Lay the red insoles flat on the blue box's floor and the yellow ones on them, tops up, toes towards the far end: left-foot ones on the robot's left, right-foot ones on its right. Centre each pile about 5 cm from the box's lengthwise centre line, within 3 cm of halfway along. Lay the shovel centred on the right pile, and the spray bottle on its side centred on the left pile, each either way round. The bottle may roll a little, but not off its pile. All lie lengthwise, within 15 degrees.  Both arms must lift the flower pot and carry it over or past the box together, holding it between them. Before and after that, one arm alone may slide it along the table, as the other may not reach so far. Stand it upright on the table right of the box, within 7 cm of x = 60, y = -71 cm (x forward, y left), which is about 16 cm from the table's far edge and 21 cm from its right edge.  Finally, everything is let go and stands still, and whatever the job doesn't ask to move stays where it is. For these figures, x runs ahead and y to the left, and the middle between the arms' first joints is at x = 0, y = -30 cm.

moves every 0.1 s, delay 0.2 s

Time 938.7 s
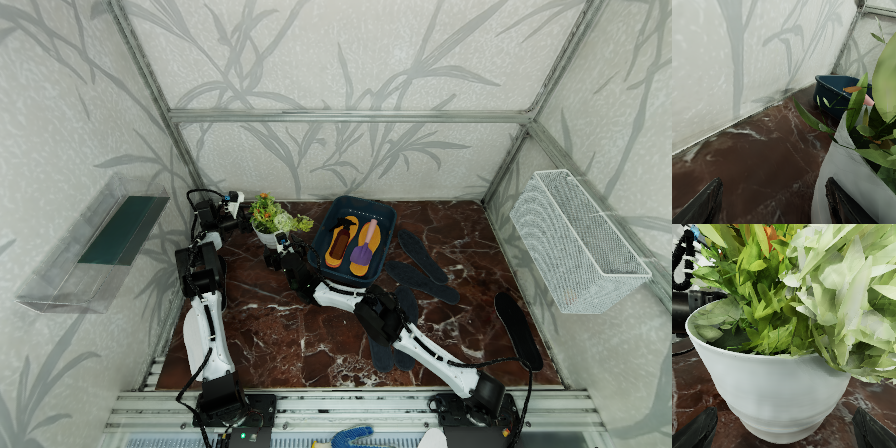C550 R447710403455507589589498545093 L430709435583513555556479420085

R506487504 L505503507503495498500
R505486503 L504506505502496498500
R505487503 L502510503501496499500
R505487503 L501512501
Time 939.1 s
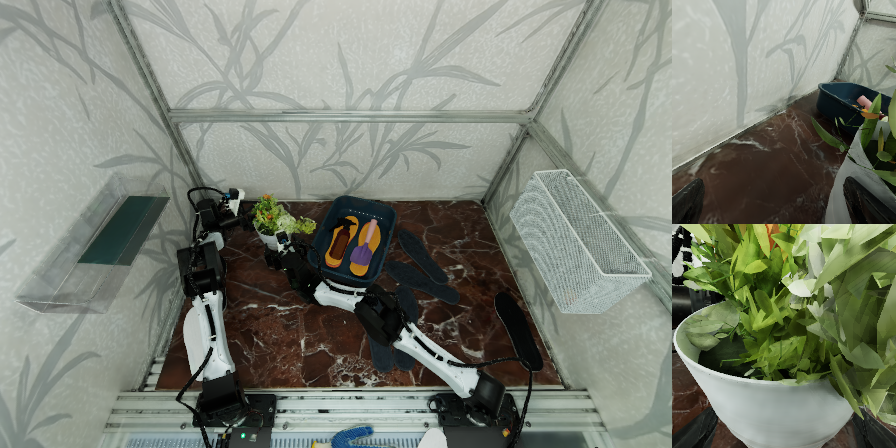C550 R447710403455507589589498545093 L431705437581510557558480421093

R505489503 L500515500
R505490503 L501515499
R505490503 L501514500
R504491503 L500513500
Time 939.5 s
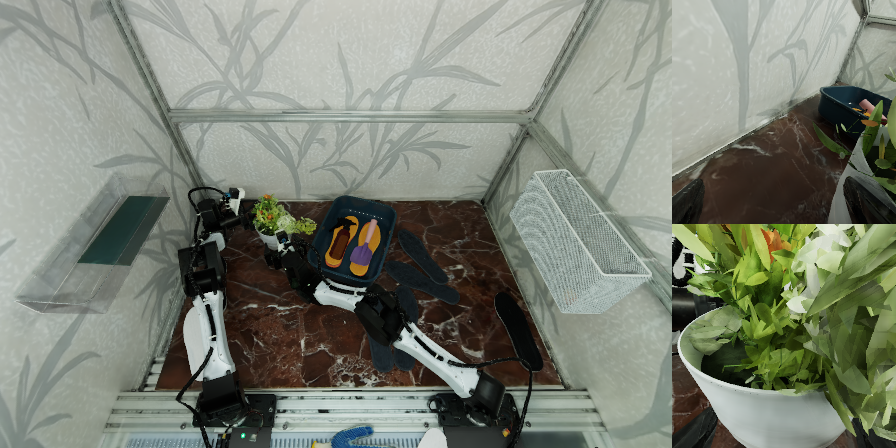C550 R448709403455507589589498545093 L431705437581509558559481422093

R503493502 L500509500
R502497501 L500509500
L500509499
L500508499
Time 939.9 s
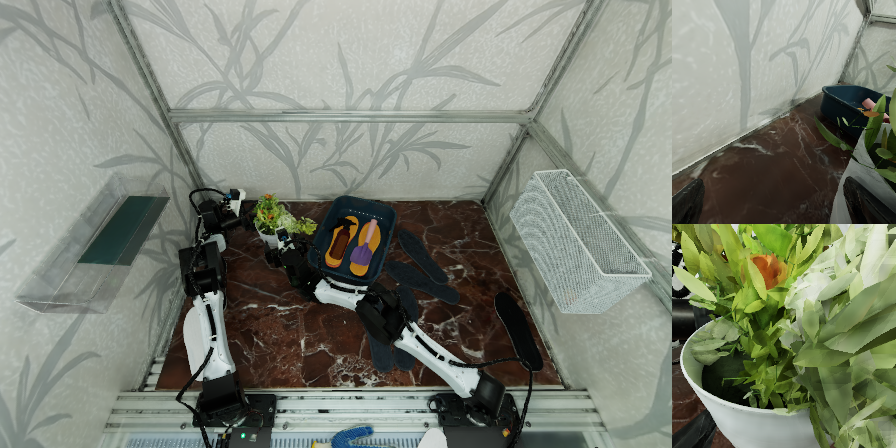C550 R448707404456507590590497544093 L431706438580509560560482422093

L500508499
L500507499
L500504500
hold
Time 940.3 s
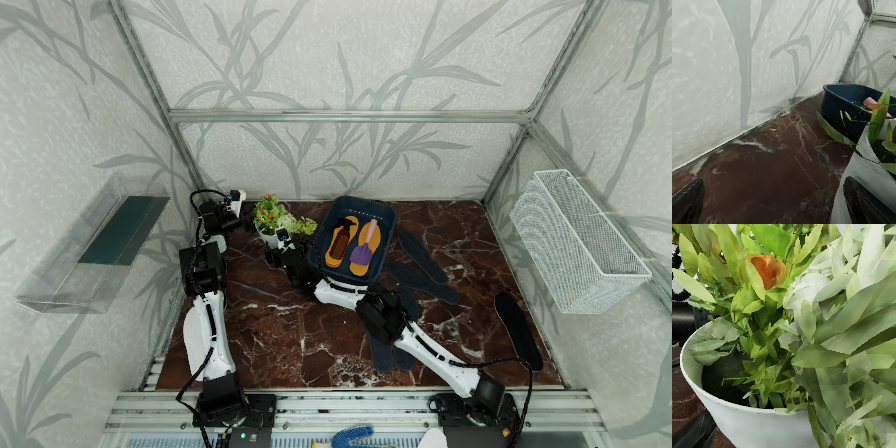C550 R448707404457507590590497544093 L431708437580510560560481423093

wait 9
L502499499500501500500
L505499498500503499500
L506500498
L508500497500504499500
L510500496500504500500
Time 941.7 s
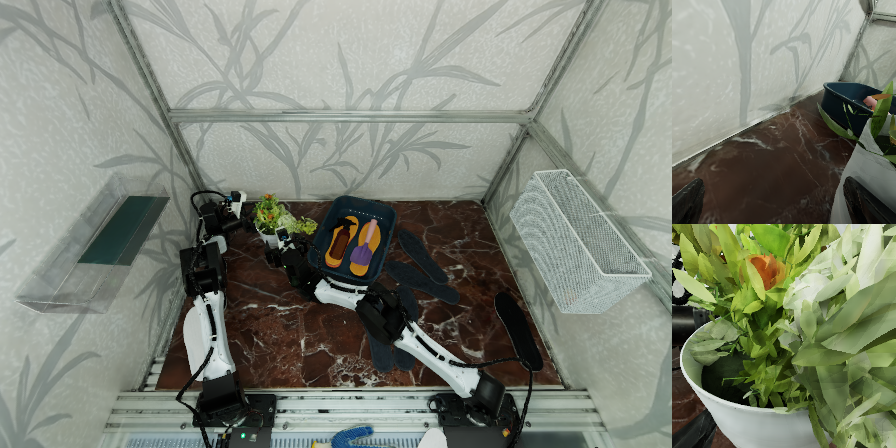C550 R449707404457507590590497543093 L432709437580510559560480422093

L510499496501505500500
L509499496501504500500
L507499496501504500500
R498501499 L505499497501503500500
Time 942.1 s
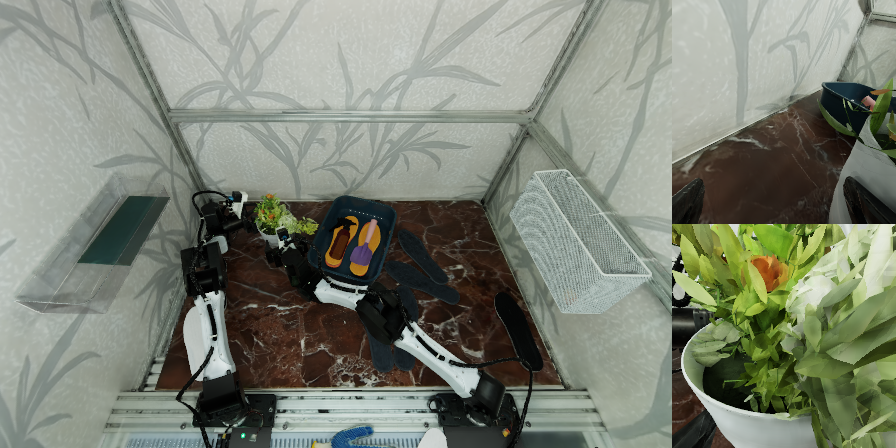C550 R449706404458507590590497543093 L433709437581510558559479422093

R498501499 L504499497500503500500
R498501499 L505499497501503500500
L505499497501503500500
R498500499 L504499498
R498501499 L504499498
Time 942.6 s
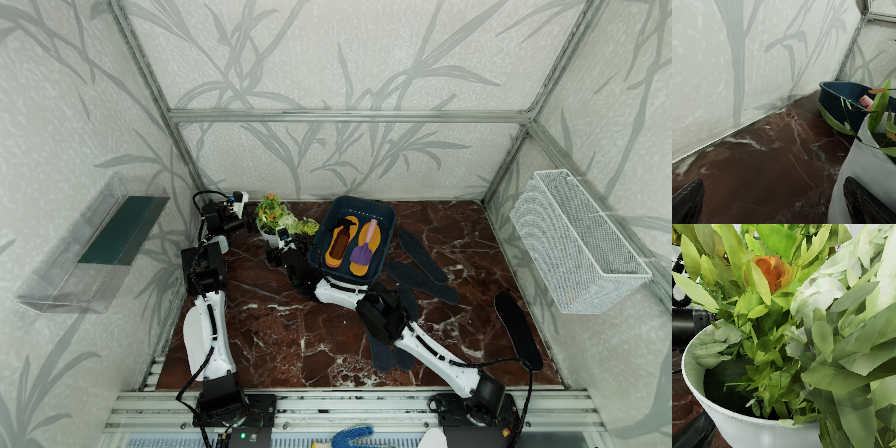C550 R449706404458507590590497543093 L433709437581510558558479421093

R498501499 L504499498
R498500499 L503499498
R498500499 L503498498
R498501499 L503499498
L503499498
L503499498
L503499498
L502499498
L503499498
L502499499
R492496493499496500500 L510493497499503499500
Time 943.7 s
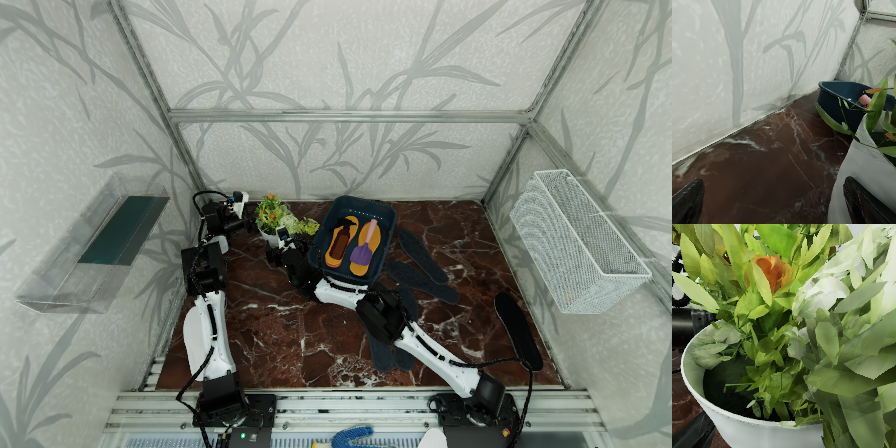C550 R449706404458507590591497542093 L433709437581509557558480421093

R484492487499492500500 L519486496498504499500
R485486487499492500500 L518480496498503499500
R487479490499492501500 L517475496498503499500
R487474490499492501500 L517467497498502499500
R487468490500492502500 L517460497498503499500
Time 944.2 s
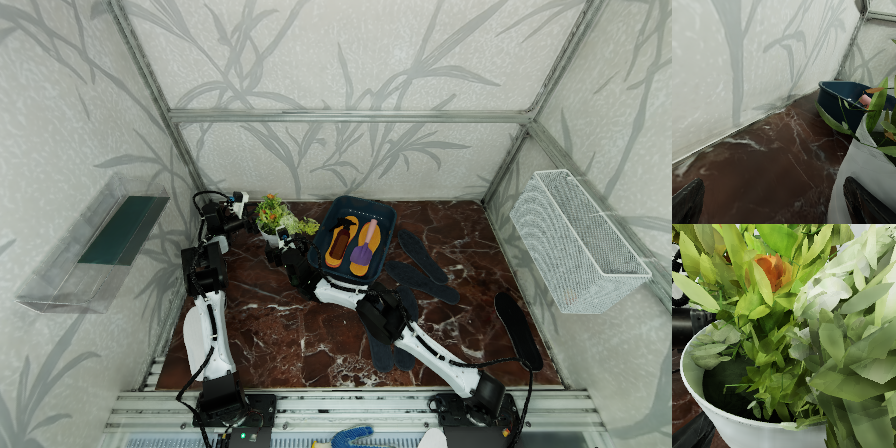C550 R449706404458508590591497542094 L433709436581510558558480421093

R487462489500492503500 L518453497499503499500
R486460489501492503500 L518451497500503499500
R486462489501492503500 L518453497500503499500
R486465489501492504500 L518458497501503499500
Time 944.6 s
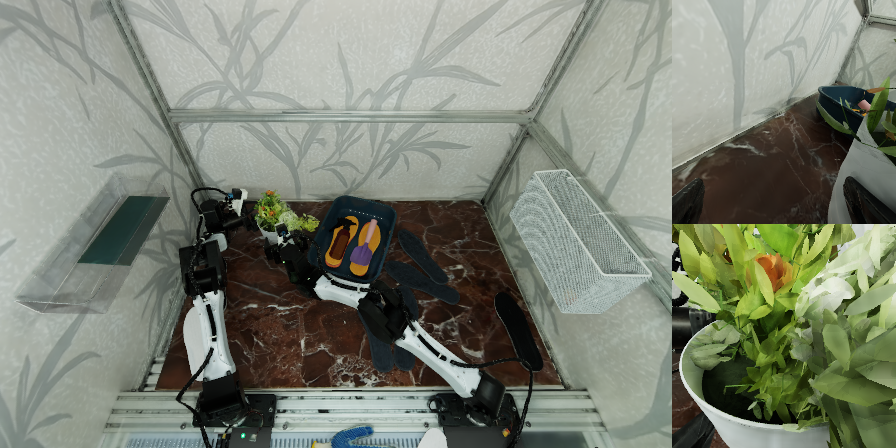C550 R449700405458509591591497542094 L433703437581510558559480422093

R486473489501492503500 L518466497500503499500
R486478489501492503500 L518472497499503499500
R486480489501492503500 L518474497499503499500
R486480489501492503500 L518474497499503499500
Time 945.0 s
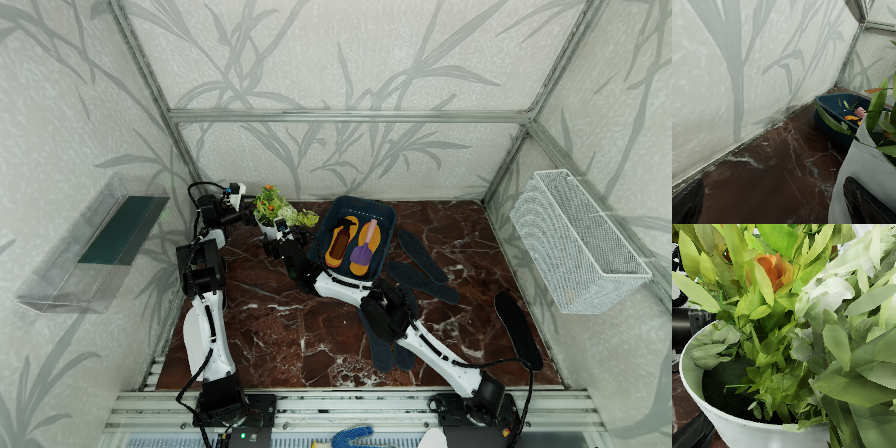C550 R449696405458508591591497542094 L433699437580509559559480422093

R486480489501492503500 L518474497500503499500
R486480489501492503500 L518474497500503499500
R486480489501492503500 L518474497500503499500
R486480489501492503500 L518474497500503499500
R486471488502491504500 L518467498500502500500
R487463487502490504500 L518461499501501501500
R492453489503490504500 L521451498
R498448492503490505500 L524445497
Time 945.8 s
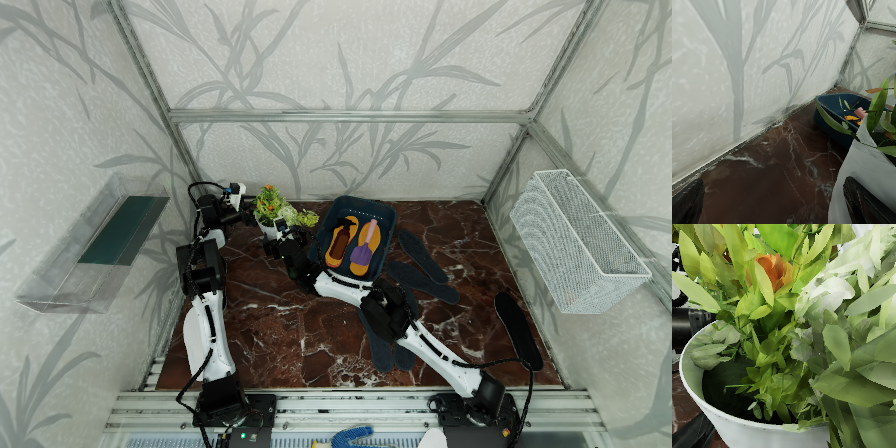C550 R449695405458508591591497542094 L433698437580510559559479422093

R505444491504490506500 L529443495501499501500
R511443490505490507500 L532445493
R518448487505490506500 L539449490501498500500
R523451486506490507500 L544450490502498500500
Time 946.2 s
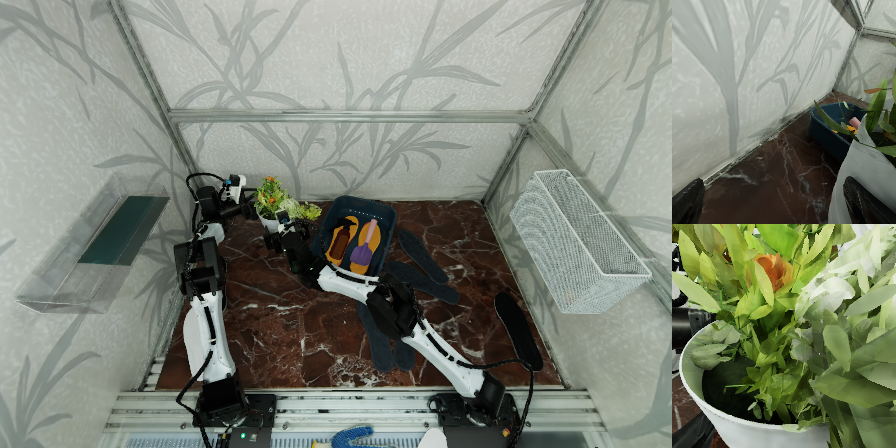C550 R454685404458508590590498543094 L437687436580510559560481422093

R514460488506490506500 L536460492502498500500
R517465486507490506500 L539463491503498500500
R521468484507489506500 L543466488503498500500
R519472483506490505500 L541470488
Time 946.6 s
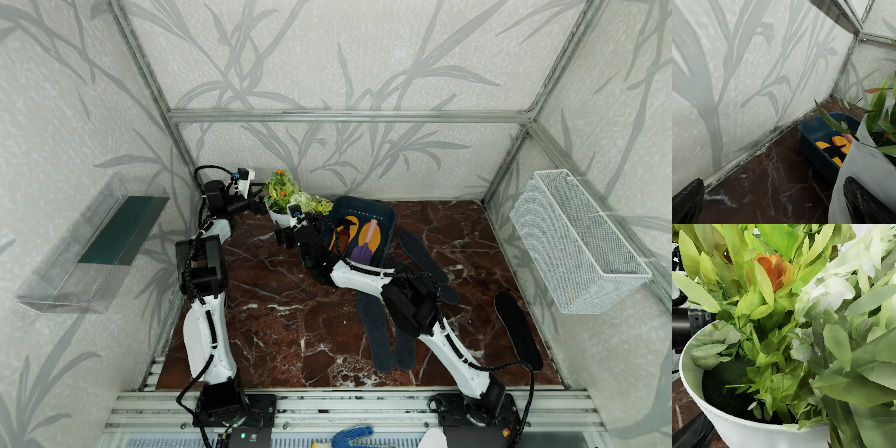C550 R463678403456507590590498544094 L446680434579510561562482423093

R522470483506490505500 L545467489504498500500
R523470482507489506500 L547465488505498500500
R523472482507489505500 L546467486505498500500
R524473481507488505500 L549467487505498500500
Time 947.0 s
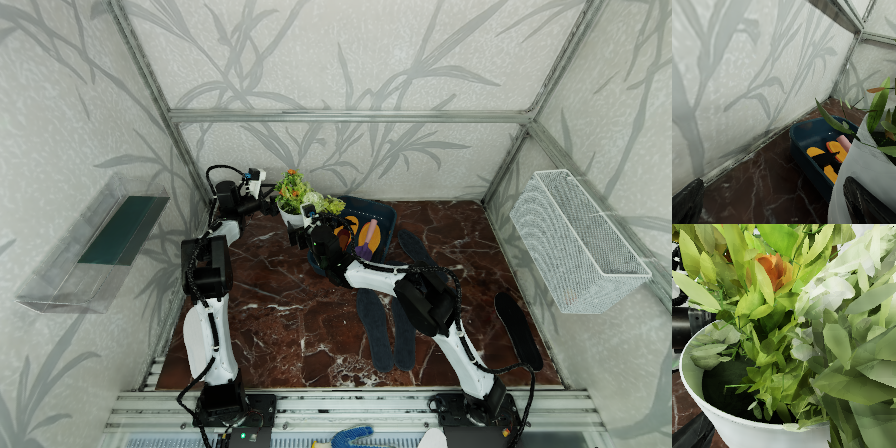C550 R474677400455508589589498545094 L457680431578512561562480425093

R525474481507488505500 L549467487505497500500
R524476481507489505500 L547469486505498500500
R525477481507489504500 L549469486505497500500
R525478480507488504500 L550469485505497499500
